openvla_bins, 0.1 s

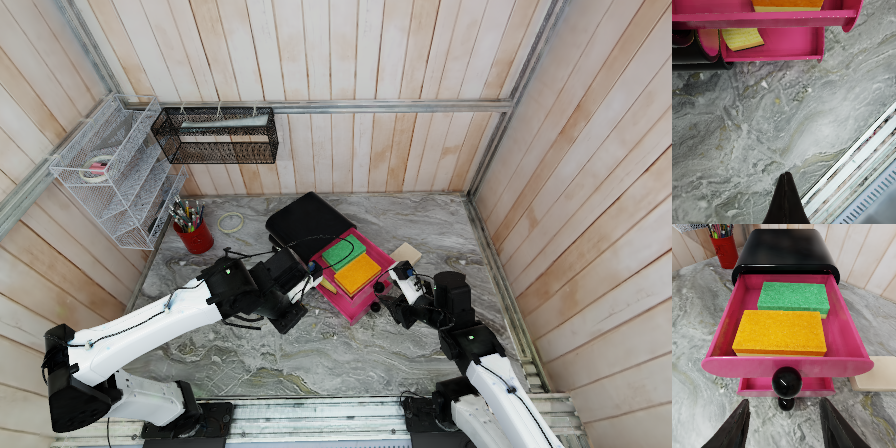R 133 166 767, -59 -19 79, 74 -52 43, 55. L -95 199 710, 27 41 87, 68 56 -47, 0. Camera 880, -1 -64 -77

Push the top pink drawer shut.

128 128 128 129 127 128 146 128 128 128 128 128 128 0
